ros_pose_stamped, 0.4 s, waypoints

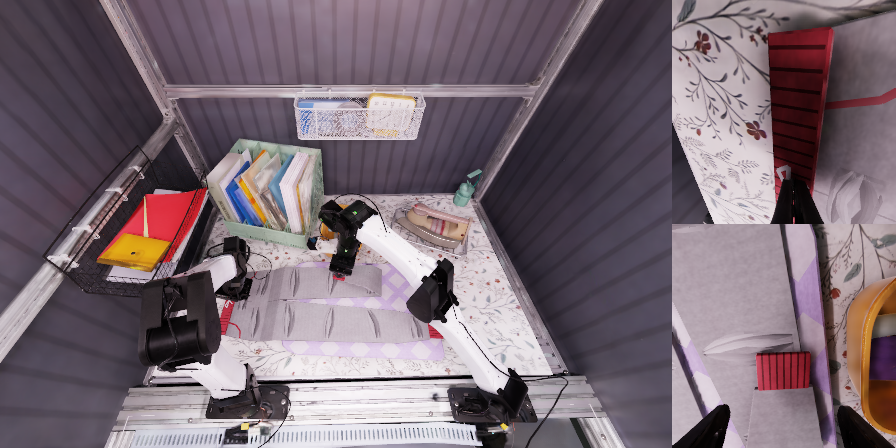R 357 68 97, 2 12 -99, 98 -21 -1, 74. L 275 425 28, 1 38 -93, -4 -92 -38, 0. Camera -44 80 798, 63 1 -78, 1 -100 0
right_pose: {position: {x: 0.3573, y: 0.0684, z: 0.0973}, orientation: {x: -0.777, y: -0.627, z: -0.047, w: 0.042}}
right_gripper: {position: 0.0743}
left_pose: {position: {x: 0.2750, y: 0.4245, z: 0.0281}, orientation: {x: -0.981, y: 0.019, z: -0.001, w: 0.193}}
left_gripper: {position: 0.0000}

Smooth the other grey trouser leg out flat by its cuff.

right_pose: {position: {x: 0.3568, y: 0.0684, z: 0.0945}, orientation: {x: -0.777, y: -0.626, z: -0.043, w: 0.043}}
right_gripper: {position: 0.0748}
left_pose: {position: {x: 0.2670, y: 0.4204, z: 0.0182}, orientation: {x: -0.982, y: 0.020, z: 0.007, w: 0.186}}
